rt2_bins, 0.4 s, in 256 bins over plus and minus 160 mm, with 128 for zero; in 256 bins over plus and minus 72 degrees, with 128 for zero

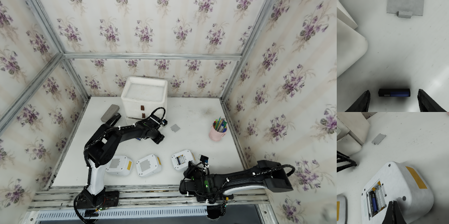R 149 -188 63, 88 9 -47, -14 -89 -43, 0. L 354 -11 26, 31 -35 -88, -76 -65 -1, 60. Camera -145 -16 882, 64 -7 -77, -6 -100 3

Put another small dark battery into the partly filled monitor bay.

0 128 128 128 128 128 128 255 127 129 124 129 129 128 93
